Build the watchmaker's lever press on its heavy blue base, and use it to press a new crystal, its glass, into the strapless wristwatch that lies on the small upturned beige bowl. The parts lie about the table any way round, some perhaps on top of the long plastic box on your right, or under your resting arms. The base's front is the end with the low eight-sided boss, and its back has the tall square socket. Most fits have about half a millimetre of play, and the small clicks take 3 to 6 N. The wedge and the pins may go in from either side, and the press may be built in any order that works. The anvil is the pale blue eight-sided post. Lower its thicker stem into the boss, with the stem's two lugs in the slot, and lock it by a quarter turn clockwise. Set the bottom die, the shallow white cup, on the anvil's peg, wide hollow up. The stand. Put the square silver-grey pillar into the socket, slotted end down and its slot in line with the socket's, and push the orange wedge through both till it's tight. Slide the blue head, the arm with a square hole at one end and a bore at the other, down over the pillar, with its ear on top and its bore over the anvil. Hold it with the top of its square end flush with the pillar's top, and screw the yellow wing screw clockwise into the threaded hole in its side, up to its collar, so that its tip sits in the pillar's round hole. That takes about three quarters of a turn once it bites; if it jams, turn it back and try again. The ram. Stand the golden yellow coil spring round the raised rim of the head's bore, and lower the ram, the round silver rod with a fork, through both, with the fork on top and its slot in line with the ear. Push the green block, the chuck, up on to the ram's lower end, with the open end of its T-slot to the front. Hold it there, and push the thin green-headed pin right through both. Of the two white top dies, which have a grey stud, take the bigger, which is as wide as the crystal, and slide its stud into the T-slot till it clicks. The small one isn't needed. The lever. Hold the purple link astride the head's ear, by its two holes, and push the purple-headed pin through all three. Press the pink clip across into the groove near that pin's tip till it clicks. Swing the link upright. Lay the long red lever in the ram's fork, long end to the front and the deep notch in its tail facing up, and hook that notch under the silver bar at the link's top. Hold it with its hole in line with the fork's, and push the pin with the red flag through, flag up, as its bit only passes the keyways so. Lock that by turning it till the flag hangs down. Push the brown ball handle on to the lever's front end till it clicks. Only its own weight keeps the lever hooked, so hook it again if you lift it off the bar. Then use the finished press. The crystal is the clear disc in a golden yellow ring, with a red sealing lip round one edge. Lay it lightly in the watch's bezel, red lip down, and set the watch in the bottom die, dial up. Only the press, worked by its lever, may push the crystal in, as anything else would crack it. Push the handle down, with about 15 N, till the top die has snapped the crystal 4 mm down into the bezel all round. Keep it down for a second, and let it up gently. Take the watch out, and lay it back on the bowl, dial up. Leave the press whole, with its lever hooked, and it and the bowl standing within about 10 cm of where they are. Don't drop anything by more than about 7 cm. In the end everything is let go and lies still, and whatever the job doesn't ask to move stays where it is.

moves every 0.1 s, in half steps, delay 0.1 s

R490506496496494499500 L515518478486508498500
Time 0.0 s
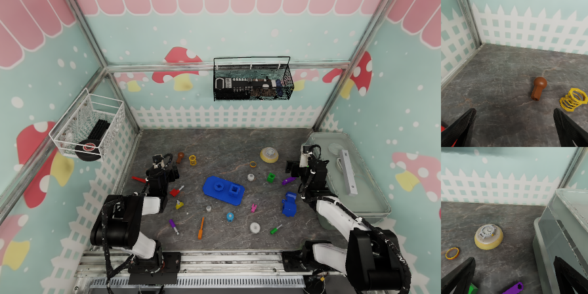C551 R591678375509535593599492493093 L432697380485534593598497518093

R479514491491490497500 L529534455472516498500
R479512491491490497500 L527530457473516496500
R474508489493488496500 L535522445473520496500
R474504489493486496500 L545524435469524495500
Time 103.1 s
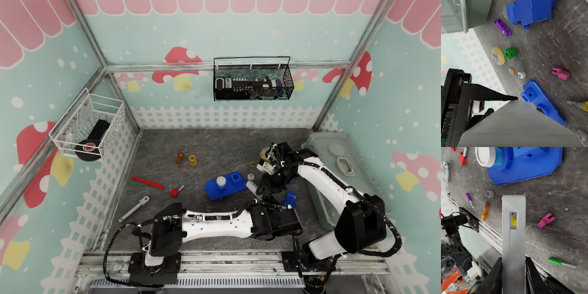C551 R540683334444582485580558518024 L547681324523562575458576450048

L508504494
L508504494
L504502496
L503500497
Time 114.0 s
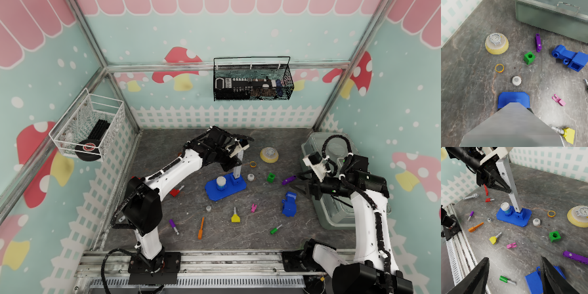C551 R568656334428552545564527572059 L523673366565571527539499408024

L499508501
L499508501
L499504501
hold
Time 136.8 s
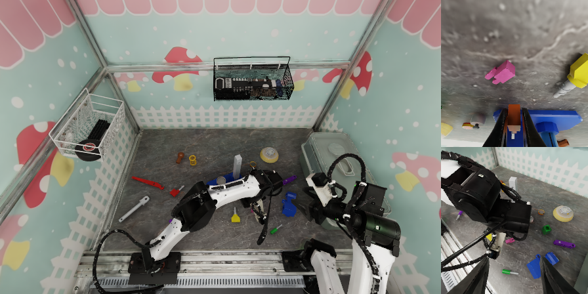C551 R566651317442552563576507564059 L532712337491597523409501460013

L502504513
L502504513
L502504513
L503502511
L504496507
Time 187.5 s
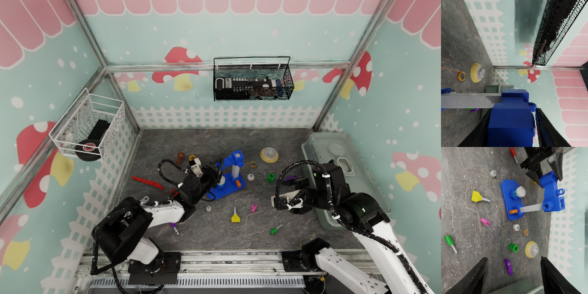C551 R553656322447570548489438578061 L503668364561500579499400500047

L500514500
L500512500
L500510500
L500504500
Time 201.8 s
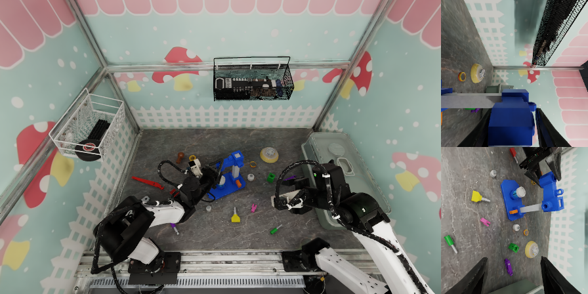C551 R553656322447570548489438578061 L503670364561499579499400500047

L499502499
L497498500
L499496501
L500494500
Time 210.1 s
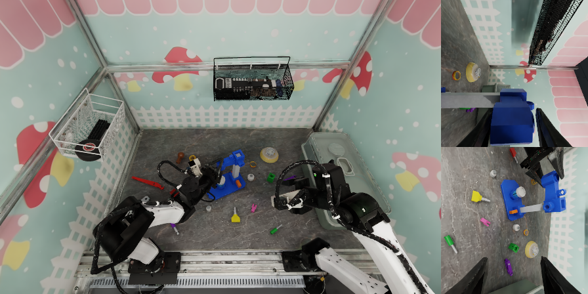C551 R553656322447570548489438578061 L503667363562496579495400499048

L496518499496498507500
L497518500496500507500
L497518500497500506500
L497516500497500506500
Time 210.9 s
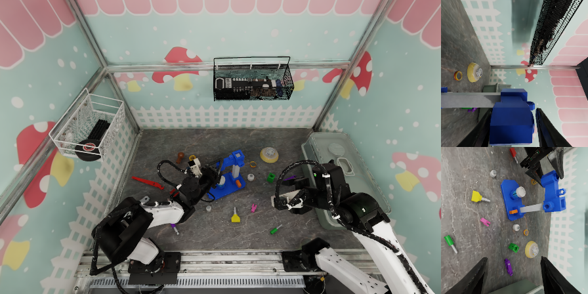C551 R553656322447570548489438578061 L503667363562497579496400499047

L500514500
L500514500
L500512500
L500512500
L500512500
L501512499
L500512500
L500512500
L500512500
L500512500
L500512500
L500510500
L500510500
L503510500
L501510501
L501510501
L500510500
L501510499
L503508500
L501508501
L501508501
L501508501
L501506501
L501506501
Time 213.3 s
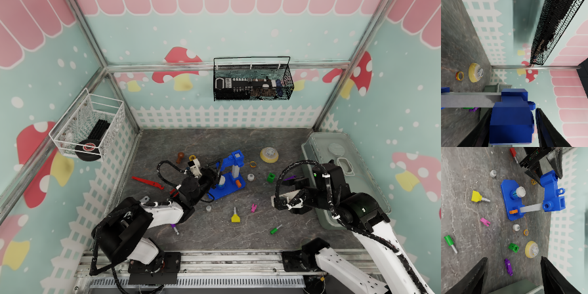C551 R553656322447570548489438578061 L502668363562497579497400499047

L501504501
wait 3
L500502500
hold
L500502500501500499500
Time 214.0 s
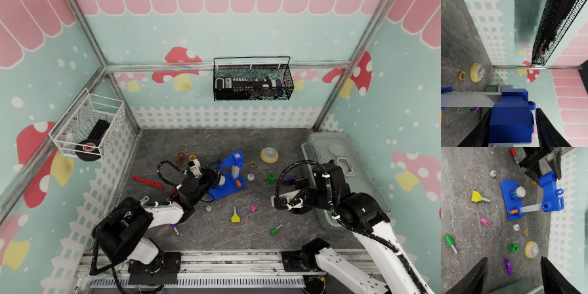C551 R553656322447570548489438578061 L502669363562498579498400500047

L499502499
L499504499
L497500497
L497496497504500496500
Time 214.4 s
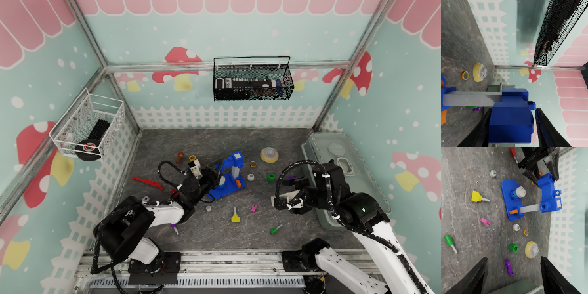C551 R553656322447570548489438578061 L503671363562500579499400501047

L497492497504500496500
L498488496506500494500
L497488497506500494500
L497488497504500496500
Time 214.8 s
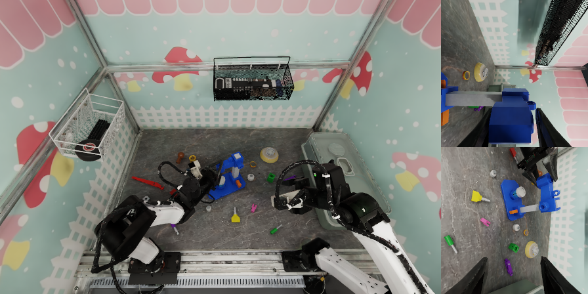C551 R553656322447570548489438578061 L503672363562500579499400501047

L499488499504500496500
L499488499
L499488499
L500488500
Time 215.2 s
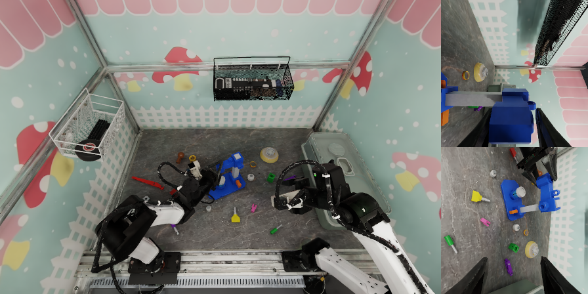C551 R553656322447570548489438578061 L502672363562500579498400501047

L500488500
L500488500
L500488500
L500488500
L500488500
L500488500
L500488500
L500488500
L500490500
L500490500
L500490500
L500490500503500497485
L500490500504500498485
L500486500504500498490
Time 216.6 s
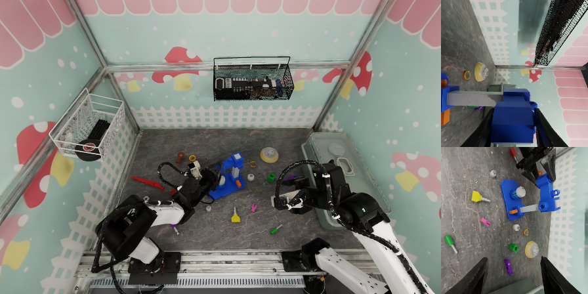C551 R553656322447570548489438578061 L502672363562500579499400501043

L500488500504500498490
L500488500504500498490
L500488500
L500488500
L500488500
L500488500
L500488500
L500488500
L500488500
L500490500
L500490500
L500490500
L500490500
L500490500
L499486499504500496490
L497480497507500493490
L497474497508500491490
L498466496511500488490
L498458496512500487490
L496450496514500486490
L496444496517500483490
L497438494518500481490
L497438494517500483490
L496438496517500483490
L496438496517500483490
L496438496517500483490
L497438494517500483490
L496438496517500483490
L496440496517500483490
L496440496517500483490
L497440497517500483490
L499460499512500487490
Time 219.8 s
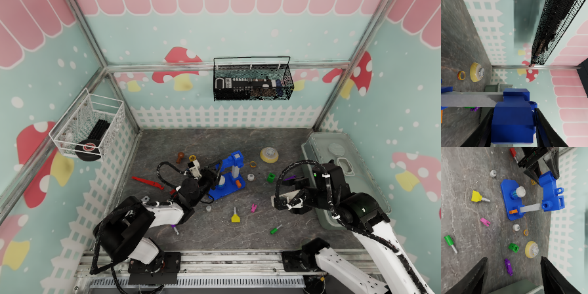C551 R553656322447570548489438578061 L502669362562497579497400498043

L501470499511502488490
L503470500511502488490
L501470499511502488490
L501470499511500488490
L500468500511500488490
L500468500511500488490
L501468499511502488490
L501468499511502488490
L500468500511500488490
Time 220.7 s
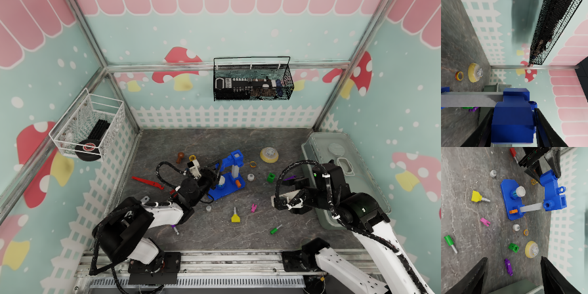C551 R553656322447570548489438578061 L502668362562496579496400498043

L500468500511500488490
L500468500511500488490
L500468497510500490490
L500468497510500490490
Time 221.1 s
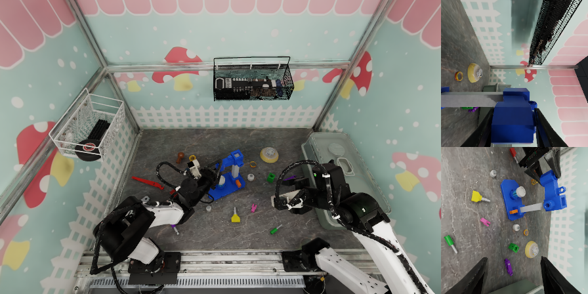C551 R553656322447570548489438578061 L502668363562495579496400497043

L500466497510500490490
L499466499510500490490
L499468499510500490514
L499472499508500491505
L497484497506500497500
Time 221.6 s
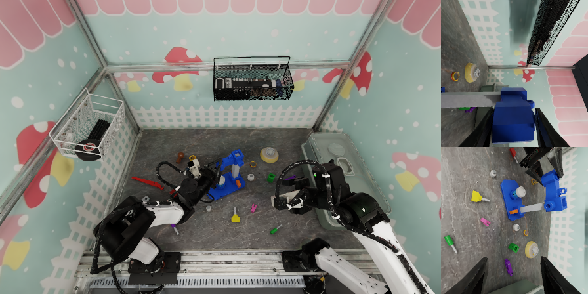C551 R553656322447570548489438578061 L502667363561494579493400497045

L496502496503500506494
L496504493504500510500
L496508493503500511500
L496514493500500514500
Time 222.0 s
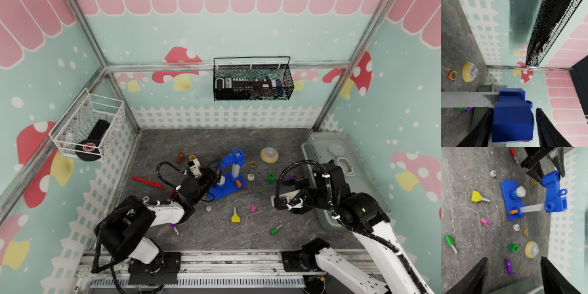C551 R553656322447570548489438578061 L502667363561493579490400499048

L496518493499500516500
L496524493496500518500
L496524493496500518500
L496524493498500517500
L496524493498500517500
L496522493498500517500
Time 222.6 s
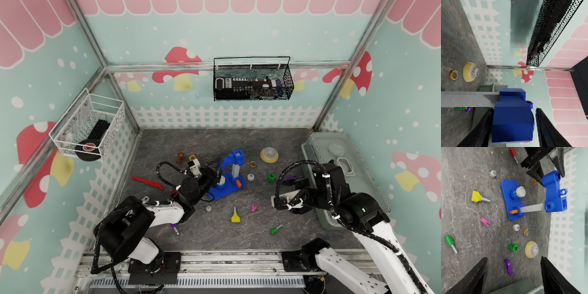C551 R553656322447570548489438578061 L502667363561494579491400499048

L496524493498500517500
L496524493498500517500
L496524493499500516500
L497522494499500513500
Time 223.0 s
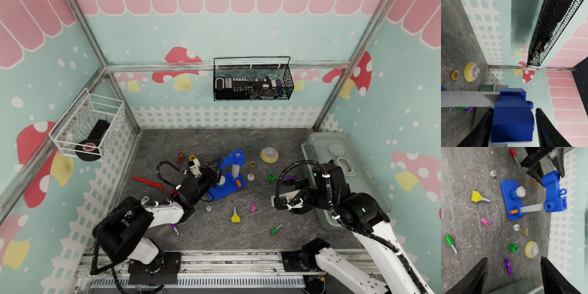C551 R553656322447570548489438578061 L502667363561495579493400499048

L497522494497500511500
L496522496497500509500
L497520497496500507500
L497520497
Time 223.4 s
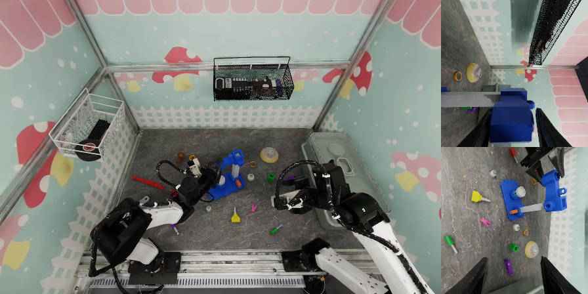C551 R553656322447570548489438578061 L502667363562496579496400498047

L497520497
L497520497
L499518499
L499518499
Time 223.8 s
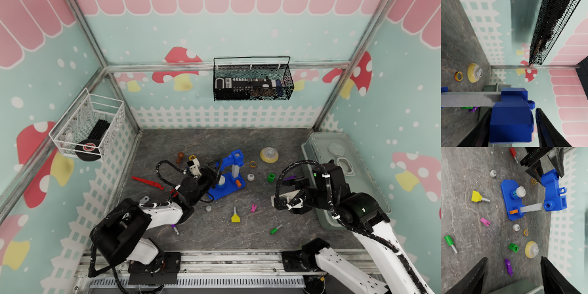C551 R553656322447570548489438578061 L502667363562496579497400498047

L499518499
L500516500
L500516500
L501516501
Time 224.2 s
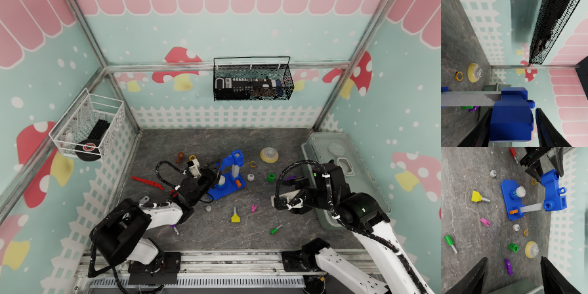C551 R553656322447570548489438578061 L502667362562496579497400498047

L501516501
L501514501
L501514501
L501514501
L501514501
L501514501
L501512501
L501510501
L500506500
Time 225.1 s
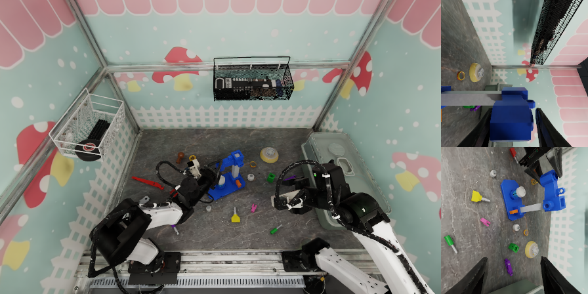C551 R553656322447570548489438578061 L502668362562498579498400499047

L500504500
hold
hold
hold
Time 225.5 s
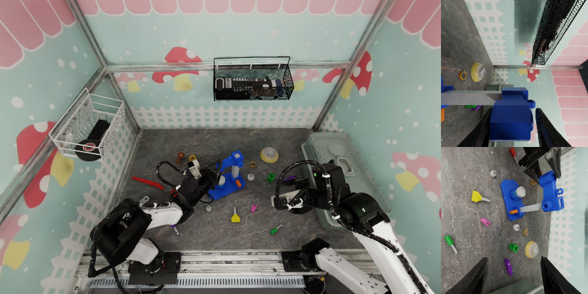C551 R553656322447570548489438578061 L502669362562499579498400500047

L500500500
L500500500
L500502500
L500502500
L500502500
hold
L500496500
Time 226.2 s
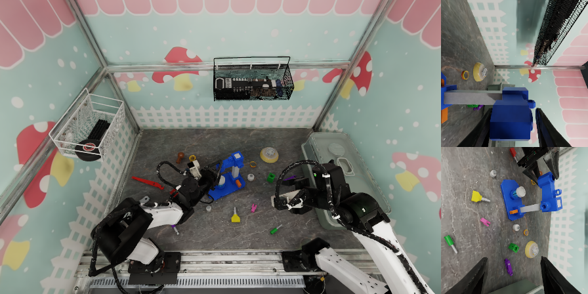C551 R553656322447570548489438578061 L502671362562500579499400501047

L500494500
L500494500
L500492500504500496500
L500490500504500496500
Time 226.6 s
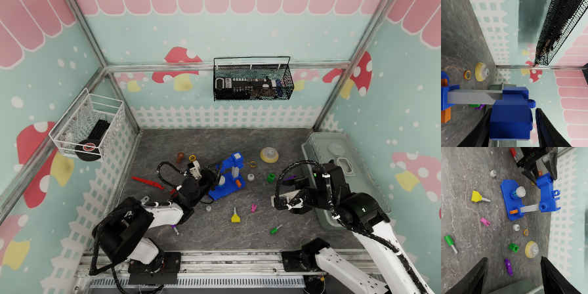C551 R553656322447570548489438578061 L502672362562501579500400502047

L500486500504500496500
L500486500504500496500
L500486500504500496500
L500486500506500497500
L500486500506500497500
L500486500506500497500
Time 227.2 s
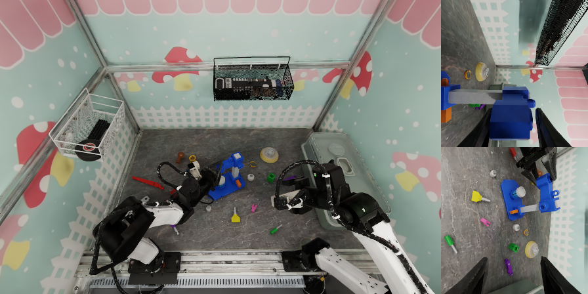C551 R553656322447570548489438578061 L502672362562501579499400502047

L500486500506500497500
L500486500
L500488500
L500488500
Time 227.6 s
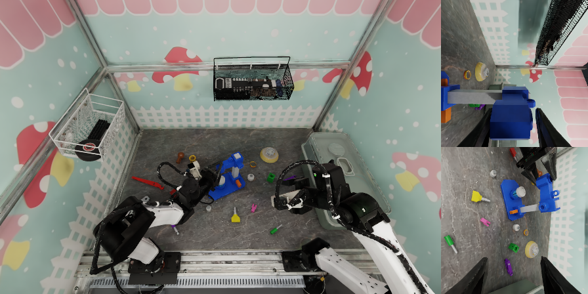C551 R553656322447570548489438578061 L502672362562501579499400501047

L500488500
L500488500
L500488500
L500488500
L500488500
L500488500
L500488500
L500490500
L500490500
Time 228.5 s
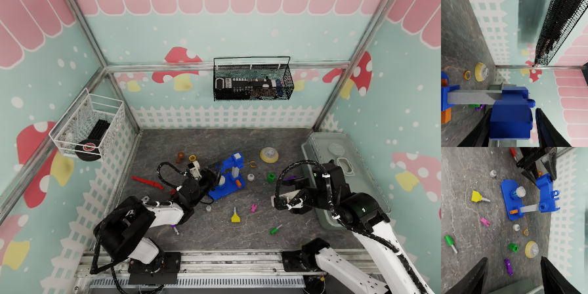C551 R553656322447570548489438578061 L502672362562500579499400501047

L500490500
L500490500
L500490500
L500490500
L500490500
L500490500
L499490499
L497490497503502500500
L499490499504502498500
L496488499506502497500
L496490499506502494494
L497492500506502494494
L497490500507500493491
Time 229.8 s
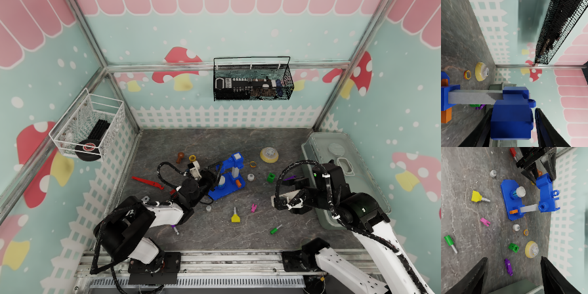C551 R553656322447570548489438578061 L502672362562500578500400501045

L497490500507500493494
L499496501503500494485
L500510503497500500485
L500510503496500502486
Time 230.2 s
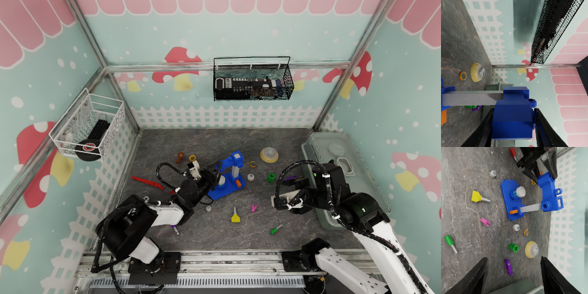C551 R553656322447570548489438578061 L502671362562496578497400497042

L500510503
L500510503
L500508503494500503490
L501508501494500503490
L501508501493500504490
L501506501493500504490
L500506503494500506490
L500506503494500506490
L501508501494500506490
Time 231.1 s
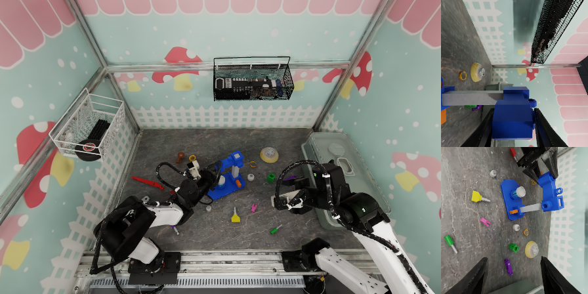C551 R553656322447570548489438578061 L501670362562496578498400497042

L501510501496500504490
L501512501496500504490
L501514501496500504490
L501514501496500504490
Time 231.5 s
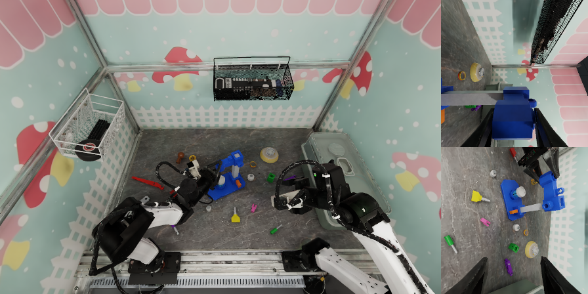C551 R553656322447570548489438578061 L501669362562497578498400498042

L501514501496500504490
L501514501
L500514500
L500514500
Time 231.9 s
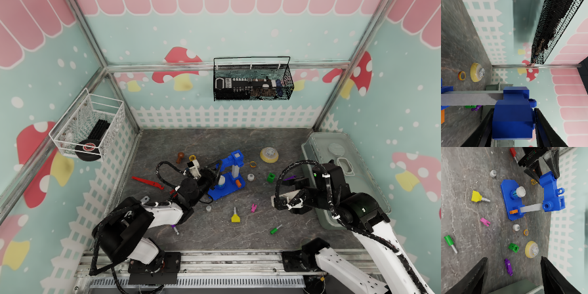C551 R553656322447570548489438578061 L502669362562497578498400498042

L500512500
L500512500
L500512500
L500506500
hold
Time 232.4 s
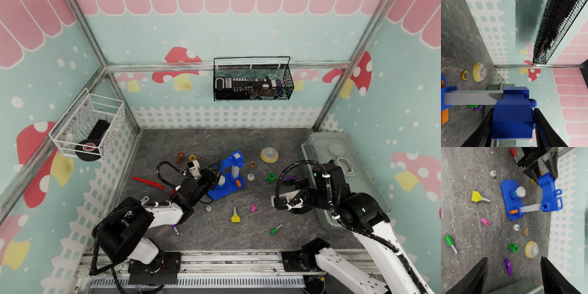C551 R553656322447570548489438578061 L502670362562499578499400499042

hold
L499504499
L499506499
L499506499
L499506499
L499502499
hold
L499502499501502499490
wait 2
L499504499
L499504499
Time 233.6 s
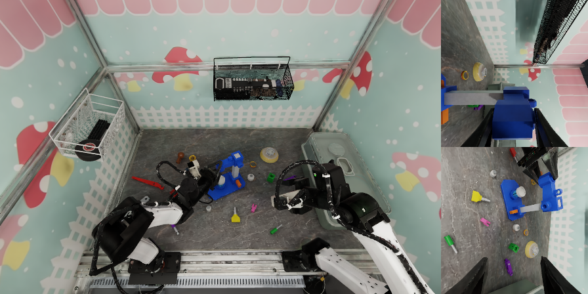C551 R553656322447570548489438578061 L502671362563499578499400499042

L500504497
hold
hold
hold
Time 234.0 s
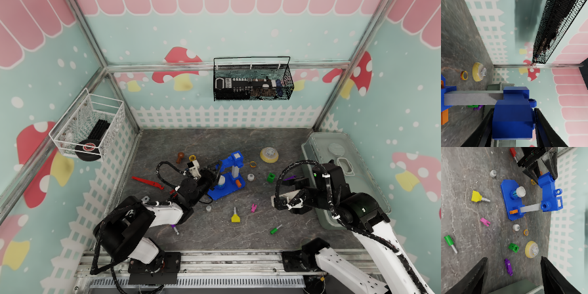C551 R553656322447570548489438578061 L501671362563498578499400498042

hold
hold
L500506500
L500508500
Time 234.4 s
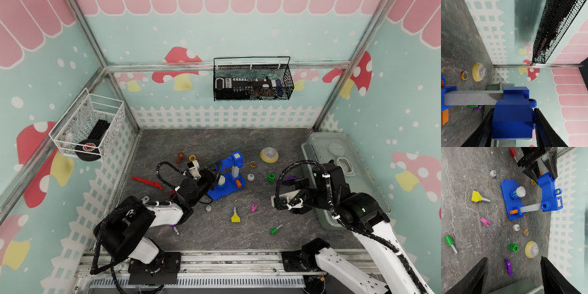C551 R553656322447570548489438578061 L501671362563498578499400498042

L500506500497500503490
L500506500
L500502500
L500502500499500501490
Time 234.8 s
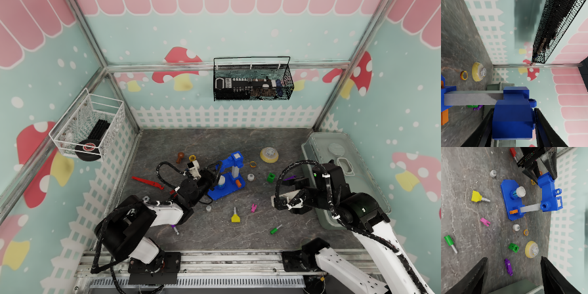C551 R553656322447570548489438578061 L501671362563497578498400498042

hold
hold
hold
L500504500
L500504500
L500504500
hold
L500504500
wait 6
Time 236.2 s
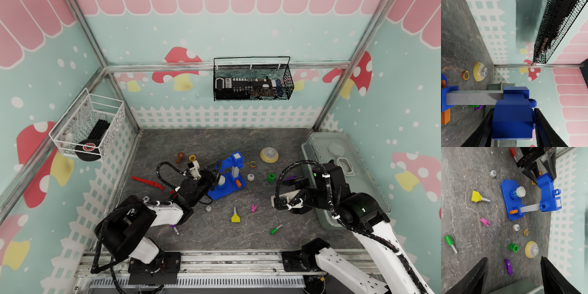C551 R553656322447570548489438578061 L502672362563498578499400499042

R499502507500516508500 L499498499503500497490
R496502513500530514500 L499496499
R488508513499544521500
R482510513499552527500
R479512510499558533500
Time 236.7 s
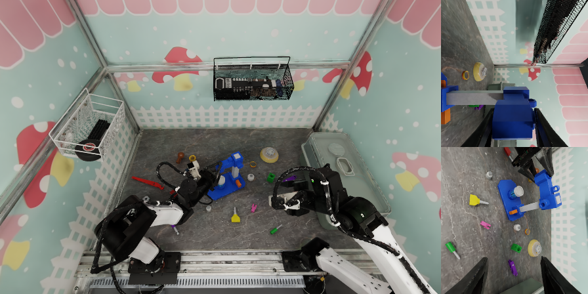C551 R551658321447567552500439579061 L501672362563498578499400499042

R479514510499564535500
R476514508499564538500
R476512505501564540500
R479512508501560537500
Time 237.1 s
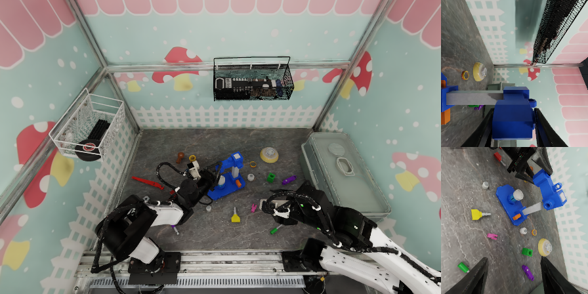C551 R544664317449563558520443580061 L501672362563498578499400498042

R482510508502556535500
R482512510502554535500
R480516509501552534500
R475522503501552537500
